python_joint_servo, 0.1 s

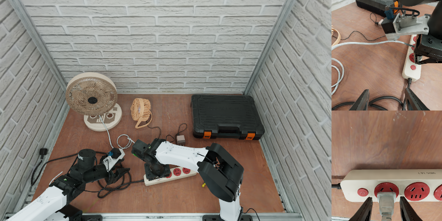R joints 57 108 75 -57 1 45, 186 -21 51, 0 -1 -100, 22 -98 1, 38. L joints -24 48 17 -5 27 17, 210 125 115, 46 -71 -53, -83 -56 2, 49. Camera -110 -55 881, 63 0 -78, 0 -100 0
right.servo_j([1.000, 1.887, 1.310, -0.996, 0.015, 0.779])
right.gripper.move(0.038)
left.servo_j([-0.415, 0.845, 0.293, -0.088, 0.475, 0.299])
left.gripper.move(0.049)

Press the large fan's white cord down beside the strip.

right.servo_j([1.001, 1.868, 1.363, -1.073, 0.015, 0.780])
left.gripper.move(0.050)
